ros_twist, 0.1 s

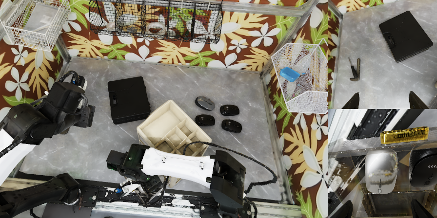R 76 4 99, 5 -11 -99, 79 61 -3, 73. L 235 240 304, 67 6 -74, -8 -99 -15, 65. Camera -91 -46 887, 52 2 -86, 9 -100 3

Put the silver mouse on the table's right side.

right_twist: {linear: {x: 0.000, y: -0.004, z: -0.034}, angular: {x: 0.00, y: 0.00, z: 0.00}}
right_gripper: {position: 0.073}
left_twist: {linear: {x: 0.000, y: 0.000, z: 0.000}, angular: {x: 0.00, y: 0.00, z: 0.00}}
left_gripper: {position: 0.066}
